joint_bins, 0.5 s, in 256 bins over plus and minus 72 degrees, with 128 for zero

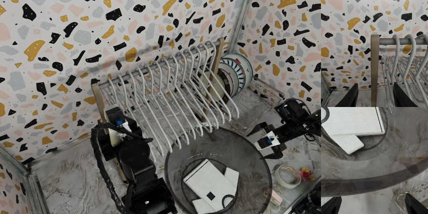R joints 0 73 46 -42 -30 -79, 268 -224 118, 34 49 -80, 94 -16 30, 93. L joints -8 86 77 6 -3 0, 482 254 410, 100 -8 -2, -8 -100 0, 52. Camera 134 338 870, 52 -37 -77, -56 -83 1

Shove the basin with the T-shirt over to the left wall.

128 128 128 128 128 128 255 128 128 128 128 129 128 141
